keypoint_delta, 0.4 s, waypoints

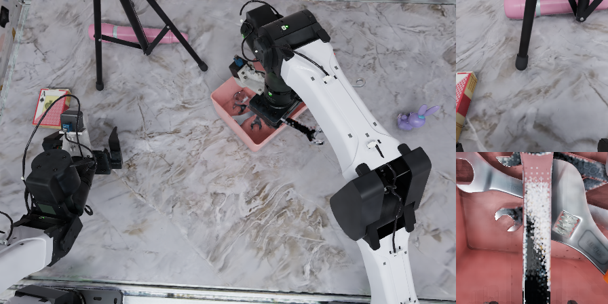R 93 649 257, 6 100 -7, 68 1 73, 43. L -293 663 227, -5 46 89, 99 13 -1, 93. Camera 732, -1 96 26, 100 1 0

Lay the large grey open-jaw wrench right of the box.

R501510502494500499500500505 L500500500
